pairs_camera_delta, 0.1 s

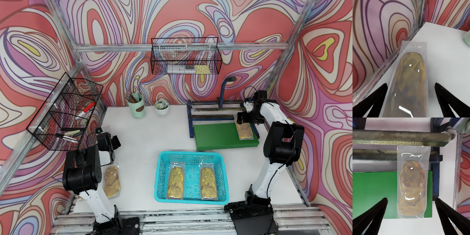R 410 24 974, 0 32 95, 100 -3 1, 92. L -414 148 979, -42 -16 89, 86 -39 33, 92. Camera 880, -1 -66 -75

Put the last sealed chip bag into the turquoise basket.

R: position x=+4 y=+14 z=+17 rotation rx=-0.3 ry=+0.7 rz=+0.9 grip=+1 | L: position x=+0 y=+0 z=+0 rotation rx=-0.1 ry=+0.1 rz=+0.0
